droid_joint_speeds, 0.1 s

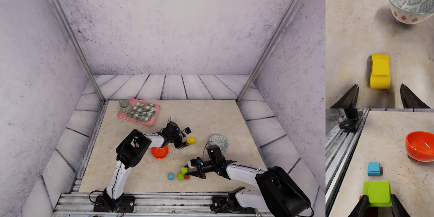R joints 24 77 16 5 -57 -50, 155 -82 67, -3 89 -46, 100 4 1, 31. L joints -39 127 73 12 28 21, 358 -97 30, 20 -78 -59, -97 -25 1, 59. Camera -95 51 895, 65 1 -76, 1 -100 0

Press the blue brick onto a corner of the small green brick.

[0.00, 0.00, 0.00, 0.00, 0.00, 0.00, 1.00, 0.10, -0.73, -0.26, -0.41, 0.26, 0.19, 0.32]
